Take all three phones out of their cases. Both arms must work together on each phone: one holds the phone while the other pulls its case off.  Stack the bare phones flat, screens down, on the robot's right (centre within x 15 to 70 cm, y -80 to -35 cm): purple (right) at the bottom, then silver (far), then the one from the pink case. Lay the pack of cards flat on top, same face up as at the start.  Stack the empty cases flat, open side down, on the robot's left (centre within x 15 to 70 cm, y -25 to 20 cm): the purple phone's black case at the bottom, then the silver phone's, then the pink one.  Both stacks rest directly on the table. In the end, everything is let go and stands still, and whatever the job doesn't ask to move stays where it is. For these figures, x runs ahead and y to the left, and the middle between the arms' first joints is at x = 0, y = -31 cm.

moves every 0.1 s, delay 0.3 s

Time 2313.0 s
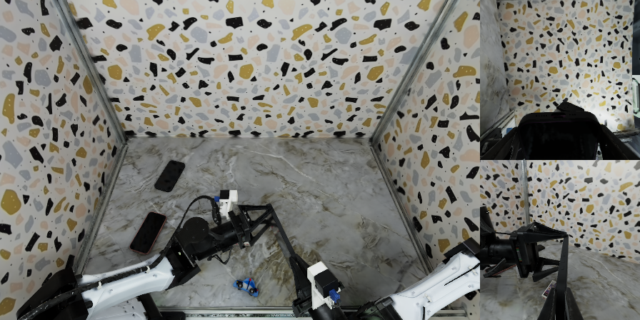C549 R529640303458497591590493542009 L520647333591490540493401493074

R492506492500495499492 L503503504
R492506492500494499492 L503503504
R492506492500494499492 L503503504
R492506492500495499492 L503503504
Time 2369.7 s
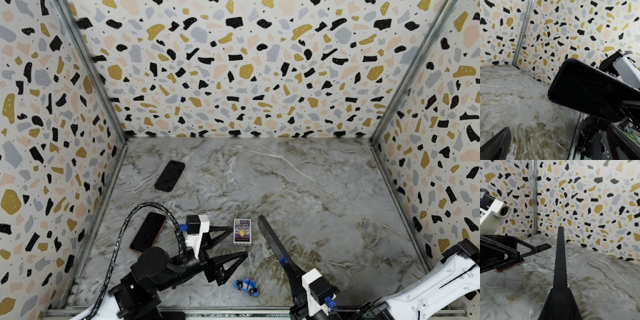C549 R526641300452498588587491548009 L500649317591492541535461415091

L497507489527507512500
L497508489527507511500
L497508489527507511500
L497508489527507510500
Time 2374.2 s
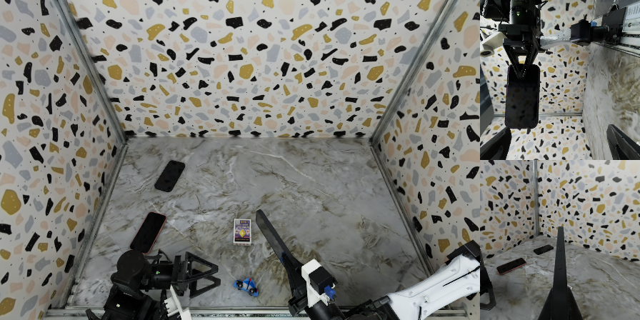C549 R525641305449498586586495551009 L488664300600500500500600499091

R476527491499463498493
R480528487499463499493
R485527481498463499493
R490525477497463501493
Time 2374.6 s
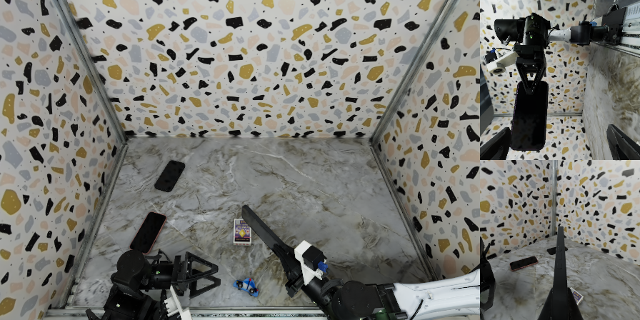C549 R521646313432498573573495568009 L488664300600500500500600499091

R495523472497463502493
R499522469497463502493
R502521465497463502493
R504519464497466502493
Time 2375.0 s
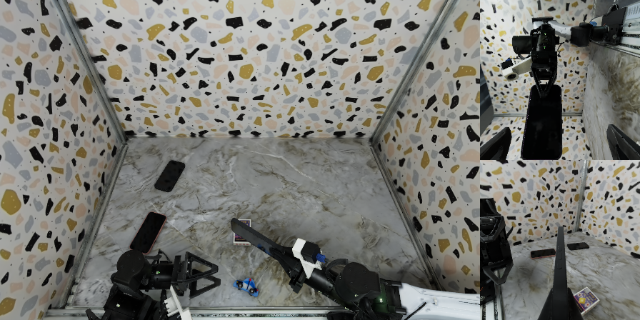C549 R520654313415502552552495585009 L488664300600500500500600499091

R503515465497470503493
R503512467498474503493
R503510472498478502493
R504507477499482503493
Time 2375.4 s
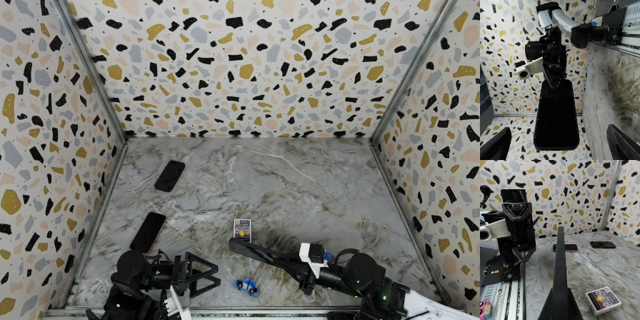C549 R522661309404503529529498596009 L488664300600500500500600499091

R505505481500485503493
R505507483500487502493
R505506484500488502493
R505507485500489502493
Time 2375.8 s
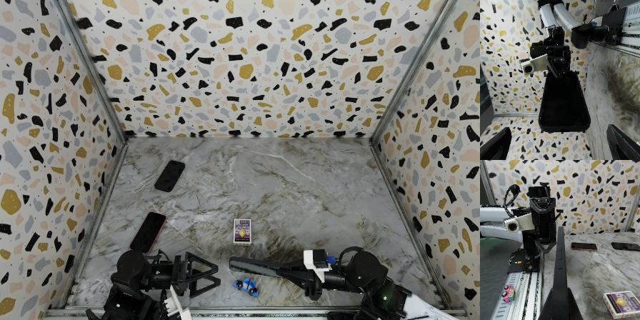C549 R524663304401503512512501599009 L488664300600500500500600499091

R504508487499491502493
R503507490499493501493
R501505493499495501493
R501503495500496501493
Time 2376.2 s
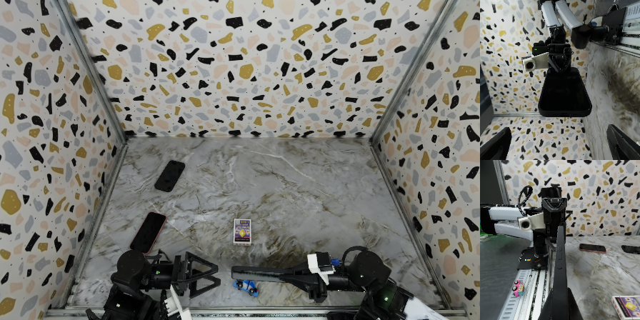C549 R525664301400501504504500600009 L488664300600500500500600499091

R501503496500497501493
R501503497
R500503498
R500501498
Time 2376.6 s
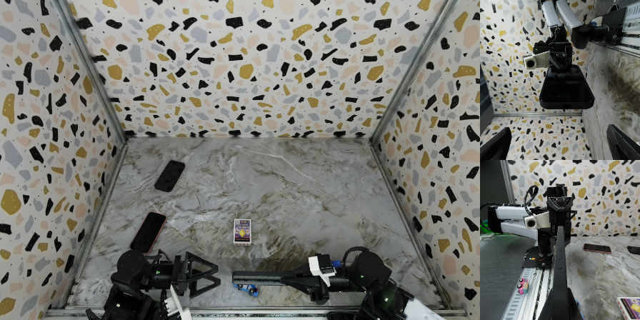C549 R526664299400501501501500600009 L488664300600500500500600499091

hold
hold
hold
hold
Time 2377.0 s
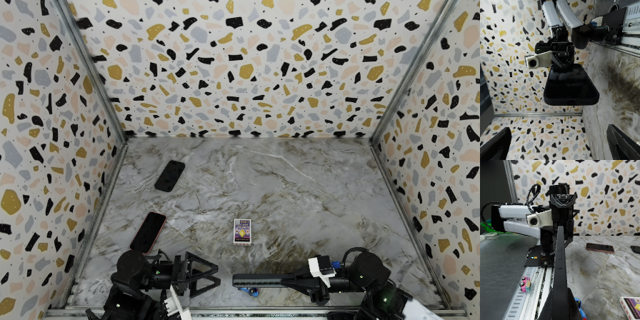C549 R526665298400501499499501600009 L488664300600500500500600499091

hold
R500502501
R500502501
hold
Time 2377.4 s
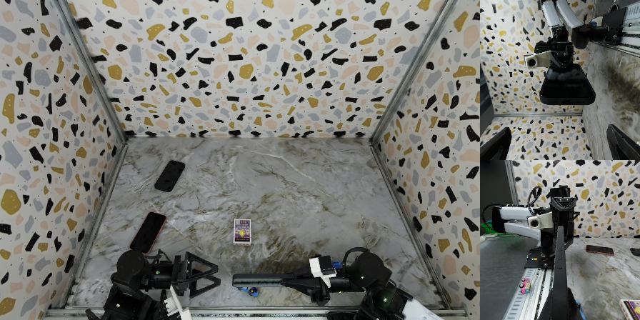C549 R526665298400500498498500600009 L488664300600500500500600499091

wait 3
L507503500
L515507499
L521510499
L523513505500496500500
L521513512500493500500
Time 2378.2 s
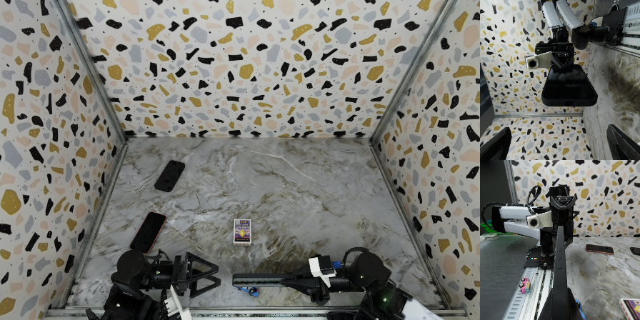C549 R526665298400500499499500600009 L489664299600500499500600500091

L520511514500492500500
L518507513502492499500
L515504510503493498500
L512503508503494498500
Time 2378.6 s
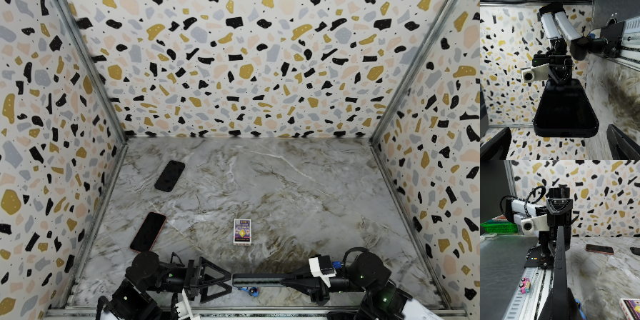C549 R526665298400500499499500600009 L496666297600501494499600498091

L507503507503494498500
L506503506503496498500
L506503504503497498500
L508504502503498498500
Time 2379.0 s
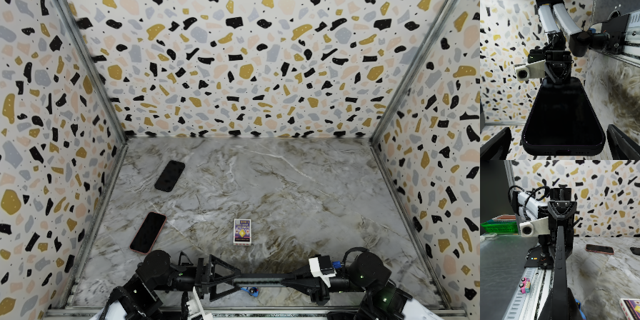C549 R526665298400500499499500600009 L502666299600502497498600497091

L508503501503498498500
L505501501503498498500
L502501501503498498500
L500500501503498498500
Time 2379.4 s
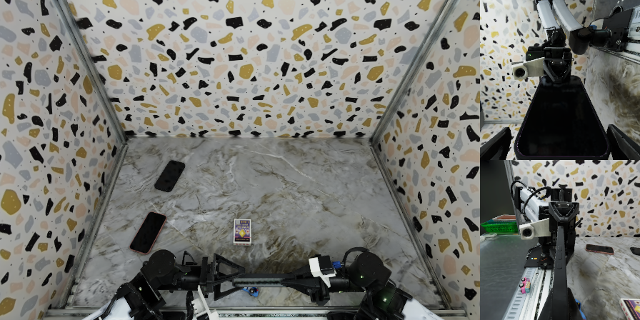C549 R526665298400500499499501600009 L504667299600502498498600497091

L500500500503499498500
L499501499503499498500
L499501499503499498500
L499502499
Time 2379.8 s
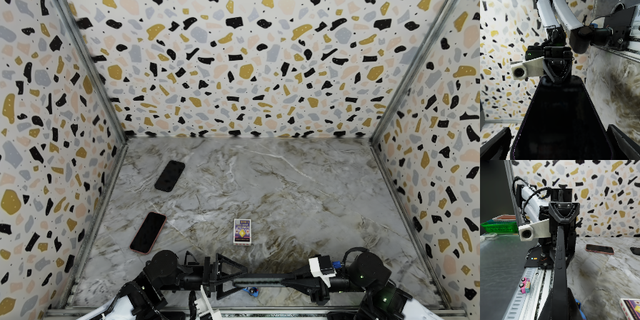C549 R526665298400500499499501600009 L505667300600501499499600497091

L499503499
hold
hold
hold
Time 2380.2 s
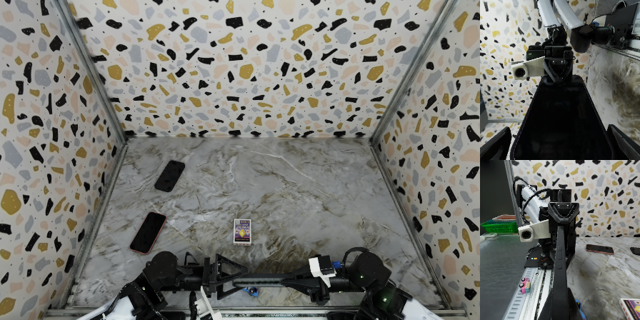C549 R526665298400500499499501600009 L505667300600500500500600499091

hold
hold
hold
hold
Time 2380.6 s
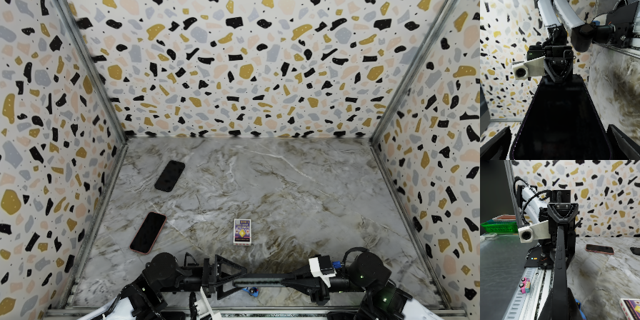C549 R526665298400500499499501600009 L505667300600499501501600500091

hold
L500500500499500501460
L500500500499500501460
L500499500500500500460
L500499500500500500460
L500499500500500500460
hold
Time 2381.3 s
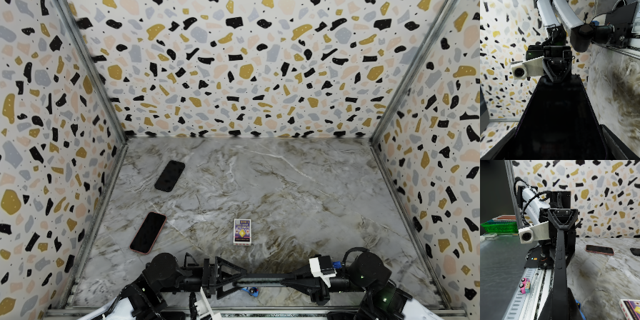C549 R526665298400500498498500600009 L505667300600500501500600500074

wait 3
R501500501500501500493 L500499501
R501500503 L499499502
R501500502 L499499502
R501500502 L499499502500499499490
R501500502 L499499502
R501500502 L499499502
R501500502 L499499502
R501500502 L499499502
R501500502 L499499502
R501500502 L499499502
R501500502 L499499502
R501500502 L499499502
R501500502 L499499502
R501500502 L499499502
R501500502 L499499502
R501500502 L499499502
R501500502 L499499502
R502500503500502501493 L498498503
R503499505500503501493 L497498504501498499490
R503499504500503501493 L497498504
R503500504 L497499505
R502501504 L497500505
R502501504 L497500505
R502501504 L497500505
R502501504 L497500505
R502501504 L497501505
R502501504 L497500505
R502501504 L497500505
R502501504 L497500505
R502501504 L497500505
R502501504 L497500505
R503501504 L497500505
R503501504 L497500505
R502501504 L497500505
R503501505500503501493 L497500506501497499490
R504500507500504501493 L496500506501497499490
R504500506500504501493 L496500507501496499490
R504500506500504501493 L495500508501496498490
R504500506500504501493 L495500508501496498490
R504500506500504501493 L495500507501496498490
R504500506500504501493 L495500508501496498490
R504501506500503501493 L495500508501496498490
R504501506500504501493 L495500507501496498490
R504500506500504501493 L495500508501496498490
R504500506500504501493 L495500508501496498490
R504500506500503501492 L495500507501496498490
R504500506500503501493 L495500508501496498490
R504500506500504501493 L495500508501496498490
R504500506500504501493 L495500507501496498490
R504500506500504501493 L495500507501496498490
R504500506500504501493 L495500508501496498490
R505500507500504501493 L495500508501496498490
R506500508501505501493 L494500509502495498490
R506500508501505501493 L494499509502495498490
R506500508501505501492 L493499510502495498490
R506500508501505501493 L493499509502495498490
R506500508501505501493 L493499509502495498490
R506500508501505501493 L493499509502495498490
R506500508501505501493 L493500509502495498490
R506500508501505501493 L493499509502495498490
R506500508501505501493 L493499509502495498490
R506500508501505501493 L493499509502495498490
R506500508501505501493 L493499509502495498490
R506500508501505501493 L493499509502495498490
R506500508501505501492 L493499509502496498490
R506500508501505501493 L493499509502495498490
R506500508501505501493 L493499509502495498490
R506500508501505501493 L493499509502495498490
R507499509501505502493 L492499510502495497490
R507499510501506502493 L492499511503494497490
R507499510501506502492 L492499511503494497490
R507499509501506502493 L492499511503494497490
R507499509501506502492 L491499510503494497490
R507499509501506502493 L491499510503494497490
R507499509501506502492 L491499510503494497490
R507499509501506502492 L491499511503494497490
R507499509501506502492 L491499510503494497490
R507499509501506502493 L492498510503494497490
R507499509501506502493 L491498510503494497490
R507499509501506502493 L491498510503494497490
R507498509501506502493 L491498510503494497490
R507498509501506502493 L492499510502494497490
R507498509501506502493 L492498510503494497490
R508498510501506502493 L491498511503494497490
R500500500500500500493 L500500500500500500490
R500500500500500500493 L500500500500500500490
R497500497 L503500496
R498499496 L502498497
R498499498 L502498498
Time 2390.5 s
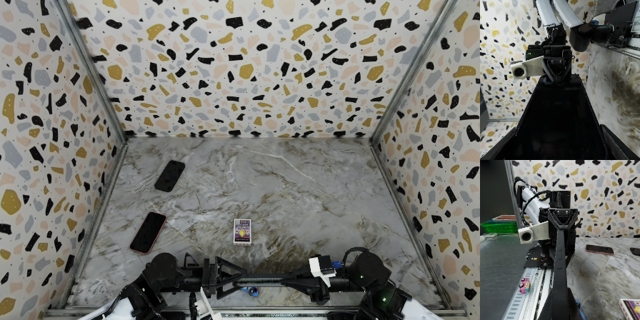C549 R526665299400500498498500600009 L505667300600500501500600500074

L502498499
L502498499
L502498499
R498499500501501501518 L502498499
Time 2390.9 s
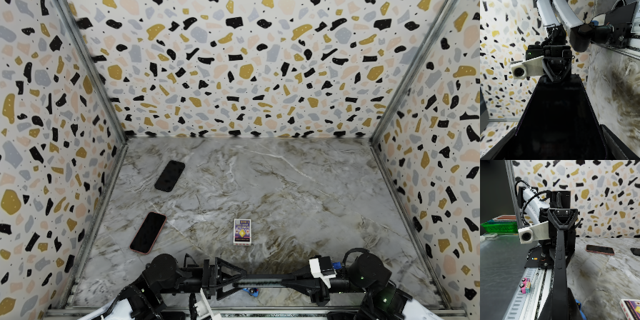C549 R526665298400500498498500600009 L505667299600500501500600500074

R498499500501501501518 L502498499
R499499500501501501515 L502498500
R499502501 L501496502
R499503501 L500495502502499498490
R499504500 L500493501502500497490
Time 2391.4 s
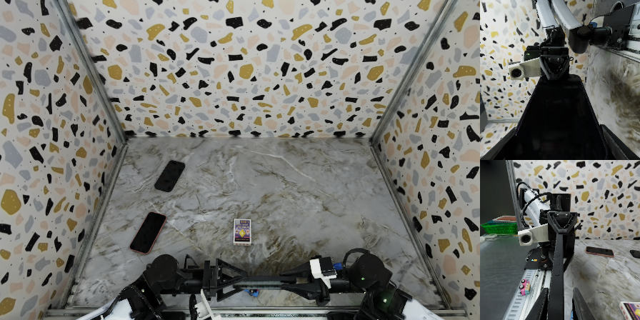C549 R526664298400498498498499600024 L505668299600501501499600499074

R500504500 L500493500502500497490
R500504500 L500493499502500497490
R500503500 L500496499
R500502500 L500498500
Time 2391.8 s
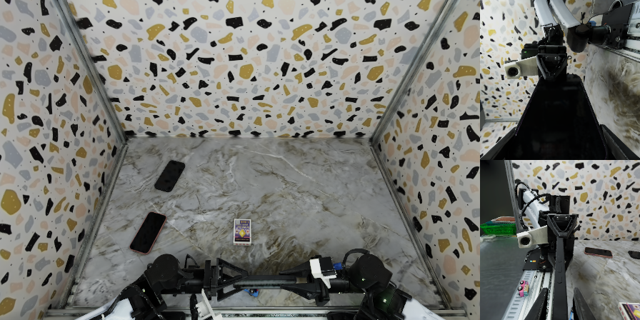C549 R525664298400498499499499600025 L506668299600502501498600499074

hold
hold
hold
hold
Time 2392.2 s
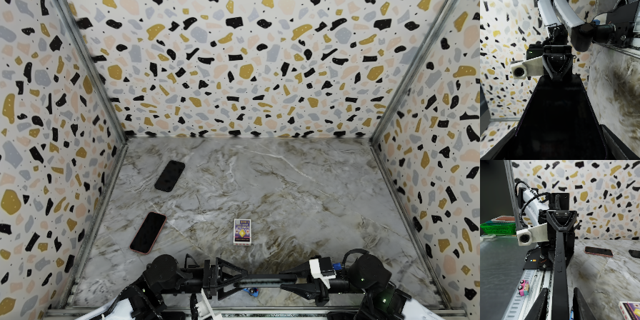C549 R525664298400498499499499600025 L506667299600499502501600500074

hold
hold
hold
hold
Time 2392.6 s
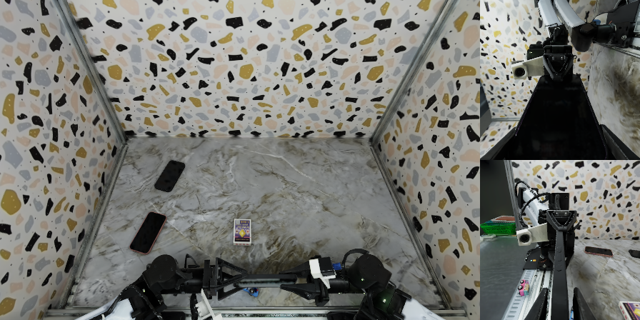C549 R525664298400498499499499600025 L506667299600499502501600501074

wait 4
L499496500
L498492500
L498487500
L498483500
L499478500
L498475501
L498479501
L499485501
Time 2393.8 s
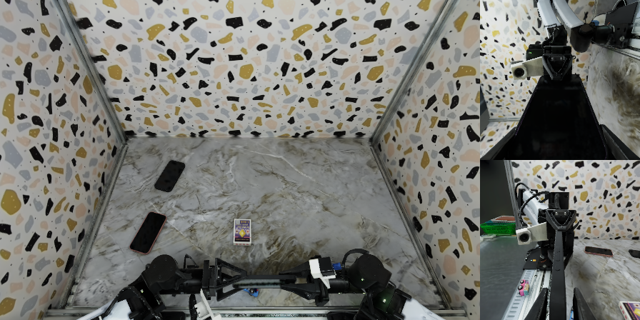C549 R525664298400498499499499600025 L505666299600500502500600500074

L499489500
L499489499
L499488499
L499487499
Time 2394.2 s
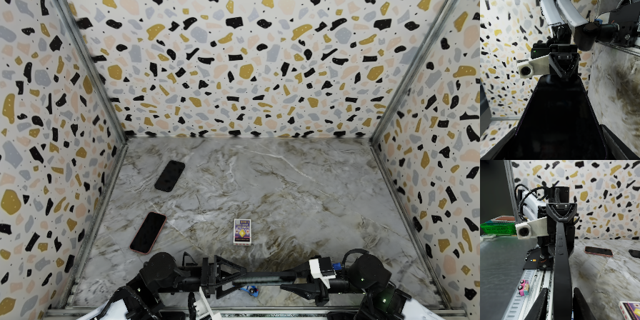C549 R525664298400498499499499600025 L505664299600500502500600500074

L499488499
L500492500
L500497500
hold
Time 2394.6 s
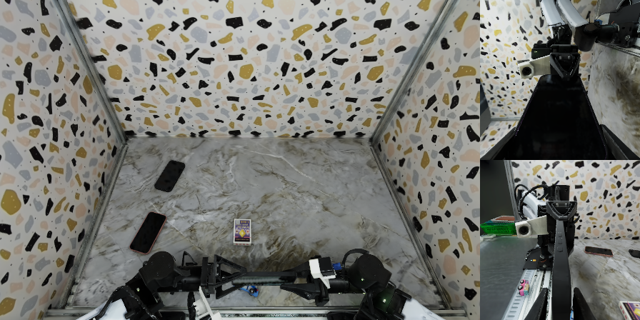C549 R525665298400498499499499600025 L505662299600500502500600500074

hold
hold
hold
hold
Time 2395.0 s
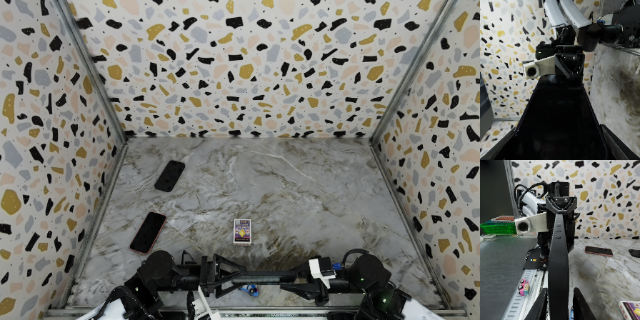C549 R525665298400499499499499600025 L505661299600499502501600500074

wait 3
R500500500500500500475
R500500500500500500475
R500500500500500500490
R500500500500500500491
R500500500500500500491
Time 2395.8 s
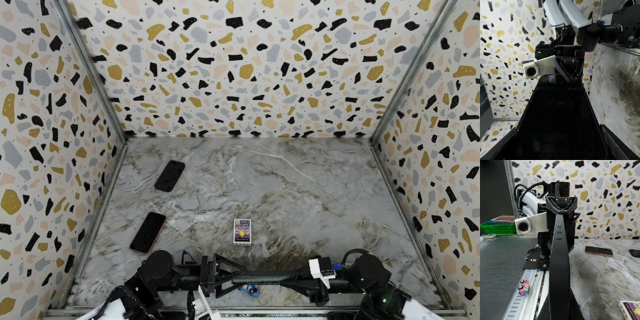C549 R525665298400499499499499600010 L505661299600500502500600500074

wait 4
R501499500 L499500501
R501498501501501501491 L498501502
R501497501 L497501503500498500490
R502496501 L496502504
R502495501502501502491 L497502503
R502494502502501502491 L497503503
R503493503502502503491 L497503503
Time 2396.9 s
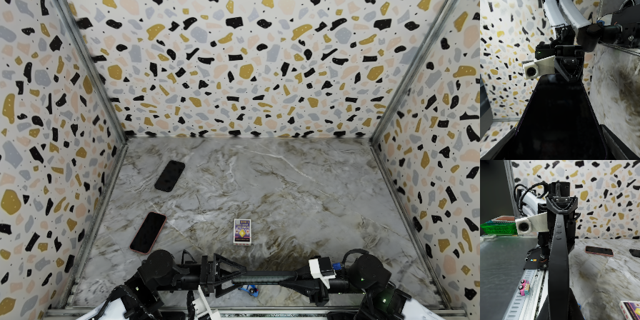C549 R525665298400499499499500600010 L505661299600500501500600500074

R503492503503502503491 L497503503
R503492503503502503491 L497503503
R503493503502502503491 L497503503
R503493503502502503491 L497504503
R503493503502502503491 L498504503
R502494504502502502491 L498504503
R502494504502502502491 L497504503
R503494504502502503491 L497503503
R503492503503502503491 L497503503
R503492503503502503491 L497504503
R503493503502502503491 L497503503
R503493503502502503491 L497503503
R503494503502502503491 L497504503
R502494504502502502491 L497504503
R503493504503503503491 L497505504499497501490
R503491504503503503491 L496505505499497501490
R504490504504503504491 L495506506499496501490
R504490504504503504491 L494506507499496501490
R504489505504503505491 L494506507499496502490
R505488505504503505491 L494506506499496502490
R505487505505503505491 L494506506499496501490
R506486506505504506491 L494506506499496501490
R506486506505504506491 L494506506499496501490
R506486506505504506491 L494506506499496502490
R506486506505504506491 L495506506499496501490
R506486506505504506491 L495506506499496501490
R506486506505504506491 L494506506499496501490
R506486506505504506491 L494506506499496501490
R506486506505504506491 L494506506499496501490
R506486506505504506491 L495506506499496501490
R506486506505504506491 L495506506499496501490
R506486506505504506491 L494506506499496501490
R506486506505504506491 L494506506499496501490
R506486506505504506491 L494506506499496501490
R506486506505504506491 L494506506499496501490
R505488505504504505491 L496505504499497501490
R504490504504503504491 L498504502499498501490
R503492503503502503491 L500503500499499501490
R503494502502501502491 L501502499500500501490
R502496501 L501502499
R501498501501501501491
R500499500500500500491
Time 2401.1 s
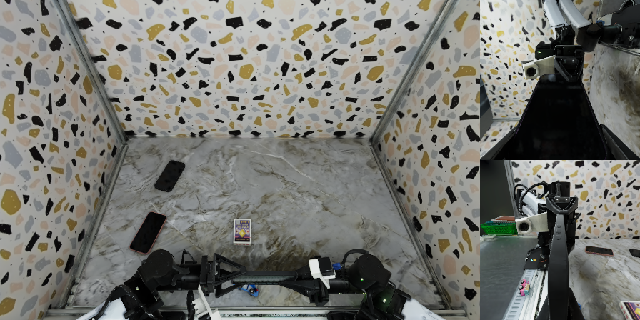C549 R525665298400499499499500600010 L505661299600500501500600500074

R499500499500499500491
hold
hold
hold
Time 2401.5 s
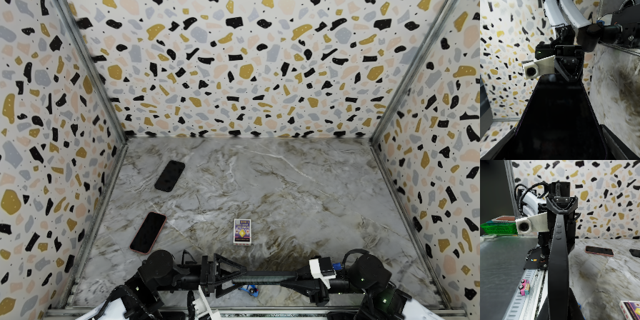C549 R525665298400499499499500600010 L505661299600500501500600500074

hold
hold
L500500500500500500519
L500500500500500500519
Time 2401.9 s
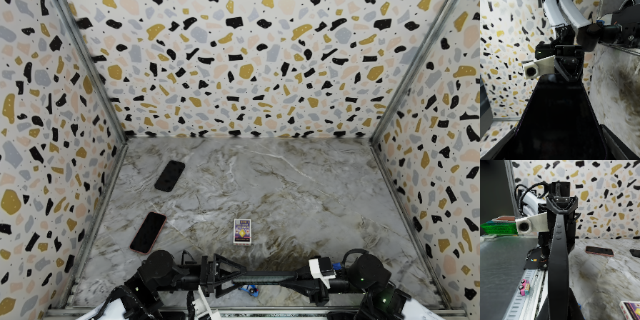C549 R525665298400499499499500600010 L505661299600500502500600500074

L500500500500500500517
R501497500 L500504500
R501497500 L500504500
R500497500 L500504500
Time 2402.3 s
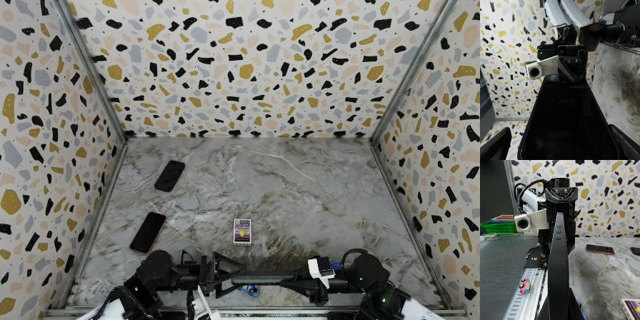C549 R525665298400500499499500600010 L504660299600499502501600501092

R500497500 L500504500
R500497500 L500504500
R500497500 L500504500
R500497500 L501504499
R500497500 L501503499
R500497500 L500503500
R500497500 L500503500
R500497500 L500503500
R500497500 L501503500
R500497500 L500503501
R500498500 L500503501
R500498500 L500503500
L501503500
L500503500
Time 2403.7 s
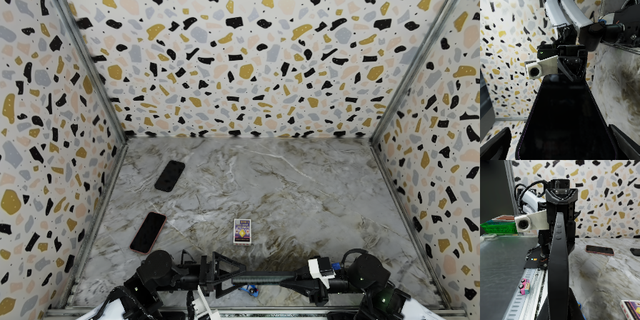C549 R525665298400499499499500600010 L504660299600499502501600501092

L500503501
L500502500
L500502499
L490502499
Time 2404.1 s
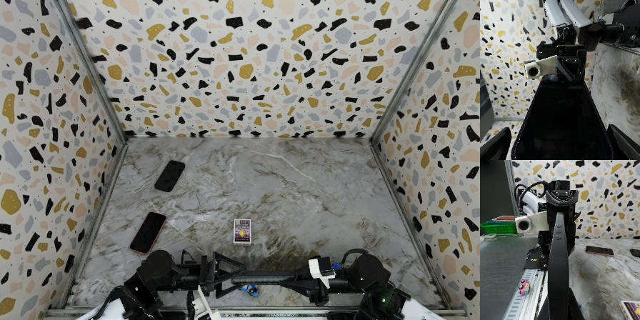C549 R525665298400499499499500600010 L505660299600499502501600501092

L482502500
L477503499
L485507496498503502500
R500502500 L489510493497505503500
R500502500 L490511493496505503500
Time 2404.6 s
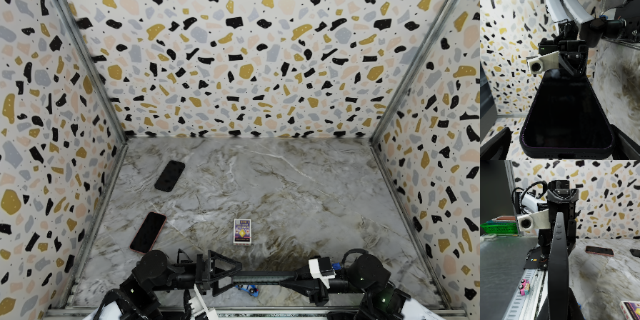C549 R525665298400498499499499600010 L501658300600497505503600502092

R500502500 L489509494497503502500
R500502500 L490509494497503502500
L491510494496504503500
L491511495495503503500
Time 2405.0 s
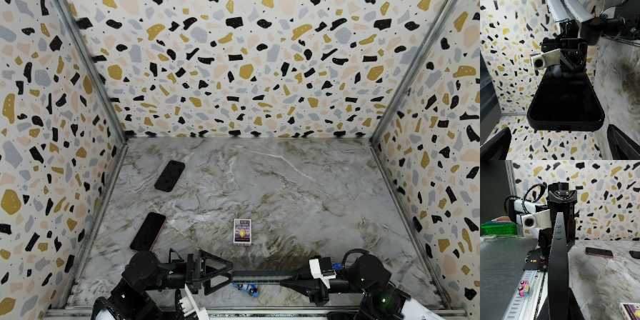C549 R525664298400498499499499600010 L497658301600497505503600504092

L491510495495503502500
L493508493496504502500
L496509495496503502500
L499509495495503502500
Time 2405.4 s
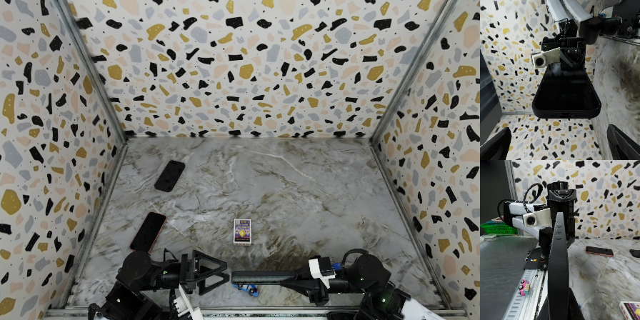C549 R525665298400499499499499600010 L494658300600497505502600504092

L500507496496503501500
L500507497496502501500
L500507498496501501500
L500506499497500501500
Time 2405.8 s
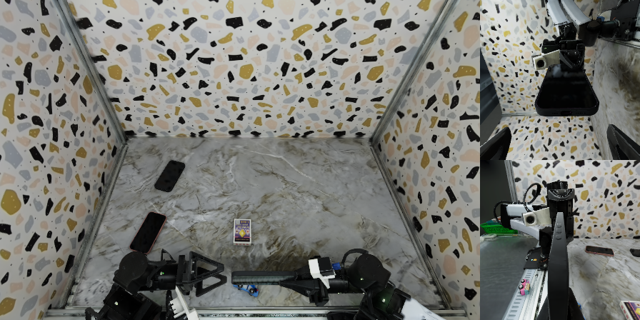C549 R525665298400499499499500600010 L492659300600498503502600504092

L500505500
L500503500
L500502501
hold
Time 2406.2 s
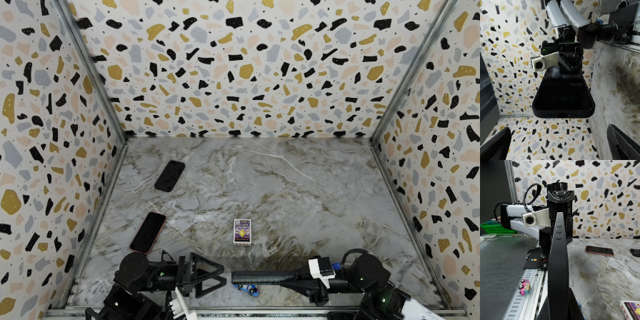C549 R525665298400499499499500600010 L492660299600498502502600502092

hold
hold
R494495508499508499491
R487490515497516498491
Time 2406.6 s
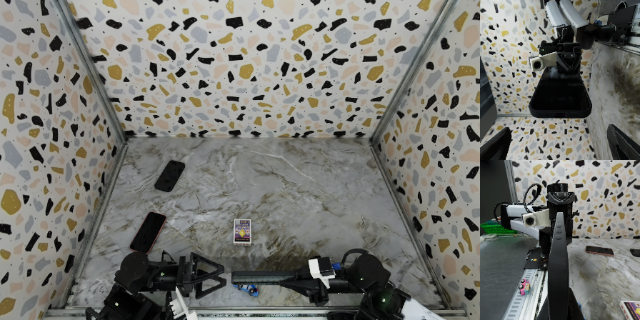C549 R525665298400499499499500600010 L492660299600499502501600501092

R483486522497523497491
R483481529497528498491
R487479534498533499491
R491478534499535499491
R496476531500535500491
